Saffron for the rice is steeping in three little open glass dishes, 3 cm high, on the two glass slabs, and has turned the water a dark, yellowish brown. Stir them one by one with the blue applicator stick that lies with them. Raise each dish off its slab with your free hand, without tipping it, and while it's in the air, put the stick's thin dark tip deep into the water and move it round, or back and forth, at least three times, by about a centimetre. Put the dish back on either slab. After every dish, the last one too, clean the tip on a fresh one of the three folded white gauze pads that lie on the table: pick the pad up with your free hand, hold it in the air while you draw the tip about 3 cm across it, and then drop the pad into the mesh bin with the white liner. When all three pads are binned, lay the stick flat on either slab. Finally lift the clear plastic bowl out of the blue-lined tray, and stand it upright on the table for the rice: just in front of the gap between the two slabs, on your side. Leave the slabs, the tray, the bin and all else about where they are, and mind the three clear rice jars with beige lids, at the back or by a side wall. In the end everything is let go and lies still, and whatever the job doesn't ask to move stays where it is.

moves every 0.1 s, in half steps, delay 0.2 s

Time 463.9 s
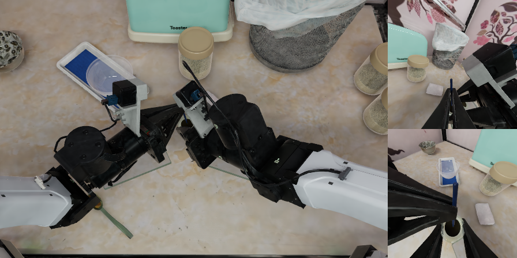C564 R497645324443559557571501570035 L496631326575501566562462431003

L496490502
L496476502
L494464502
L494456504
L494456508
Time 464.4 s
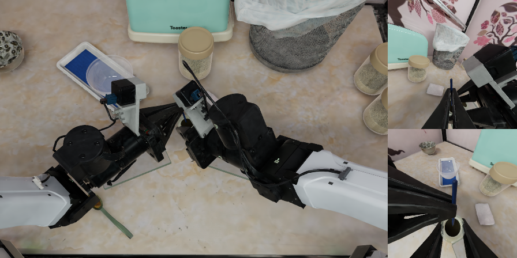C564 R497645324443559557571501570035 L495630326575501567562462431003

L489466521
L481474529
L475480533
L475482531
L487480521
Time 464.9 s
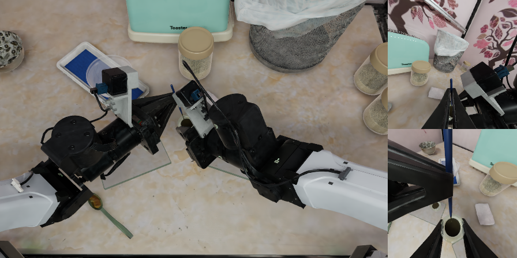C564 R497645324443559557571501570035 L492624329574501568563462432003

L496478510
L502478504
L502478504
L500476506
L498476508
